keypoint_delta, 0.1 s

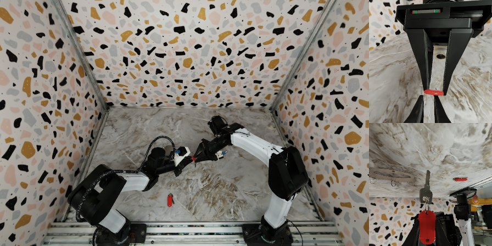R 69 744 407, -68 72 -17, 23 -1 -97, 21. L 38 746 404, 88 26 40, 41 4 -91, 14. Camera 875, 1 76 64, 100 -2 0

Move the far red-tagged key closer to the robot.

R497500499502499489500500502 L502495512494539457507542452
